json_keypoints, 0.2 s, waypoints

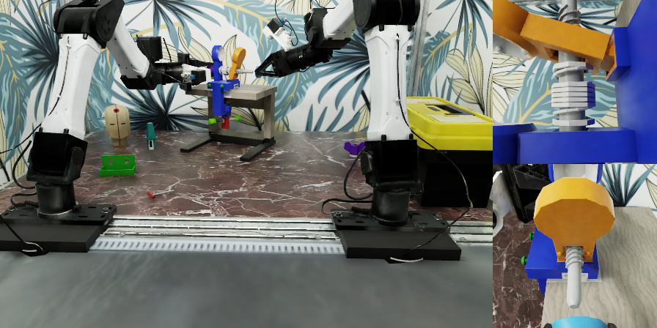R 457 -71 243, 37 87 -34, 92 -39 0, 32. L 520 78 240, 49 -87 2, 3 -1 -100, 26. Camera -658 -73 354, 95 4 -32, 4 -100 0
{"right": {"points": [413.3, -175.3, 284.1, 433.7, -61.4, 243.2, 481.3, -81.6, 243.3]}, "left": {"points": [460.3, 182.5, 236.9, 520.3, 77.9, 216.8, 519.0, 78.5, 262.6]}}

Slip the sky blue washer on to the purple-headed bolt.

{"right": {"points": [415.7, -169.5, 285.0, 451.8, -61.7, 245.2, 470.1, -69.7, 245.4]}, "left": {"points": [459.6, 177.5, 239.4, 517.1, 72.1, 222.4, 517.1, 72.3, 257.5]}}
